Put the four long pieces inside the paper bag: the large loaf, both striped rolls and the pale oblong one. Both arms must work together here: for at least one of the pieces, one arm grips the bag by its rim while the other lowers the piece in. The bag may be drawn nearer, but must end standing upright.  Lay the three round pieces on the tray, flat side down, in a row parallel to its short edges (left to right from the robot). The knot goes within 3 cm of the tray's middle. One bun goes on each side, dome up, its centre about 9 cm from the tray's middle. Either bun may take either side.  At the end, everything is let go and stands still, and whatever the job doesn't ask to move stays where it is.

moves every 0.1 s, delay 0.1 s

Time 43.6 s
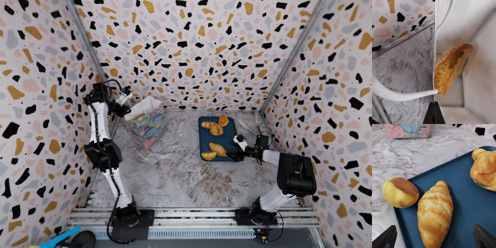C550 R570702374420542544552510585086 L425660410538575553583497444002

L502500505501505497500
L501499506502505497500
L501499505502505498500
L502499504502505499500
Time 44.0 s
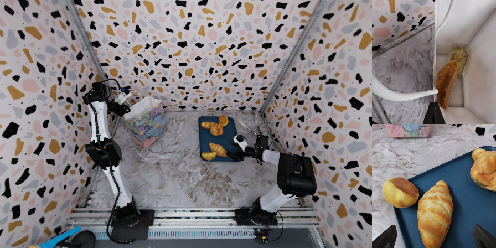C550 R570702374420542544552510585086 L424660411540575553583495444002

L504498503503505499500
L504499503503505499500
L504499502503505499500
L504499502503505499500
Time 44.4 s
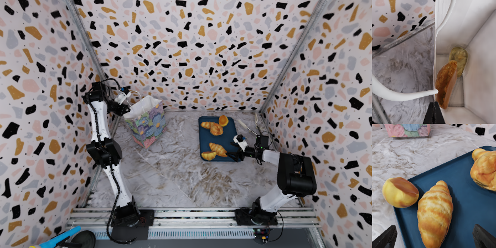C550 R570702374420542544552510585086 L424660411540575552583495444002

L504499502503504499500
L503498502503503499500
L502498502502502499500
L502498502
